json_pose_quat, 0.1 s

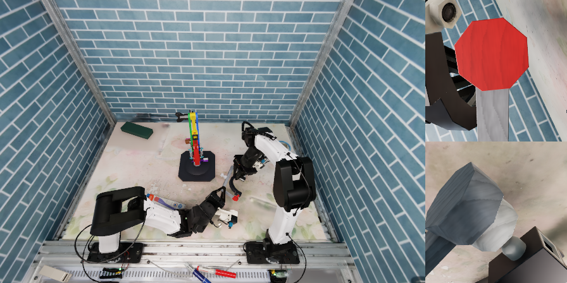R 284 -177 119, -20 39 -90, -91 -41 2, 14. L 214 -112 126, 84 -52 -19, 4 40 -92, 12. Camera -151 -63 861, 65 -1 -76, 0 -100 1
{"right": {"position": [0.284, -0.177, 0.119], "rotation": [0.111, -0.817, 0.531, 0.193], "gripper": 0.014}, "left": {"position": [0.214, -0.112, 0.126], "rotation": [0.408, -0.246, 0.731, -0.489], "gripper": 0.012}}

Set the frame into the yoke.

{"right": {"position": [0.282, -0.177, 0.117], "rotation": [0.111, -0.818, 0.530, 0.196], "gripper": 0.000}, "left": {"gripper": 0.000}}
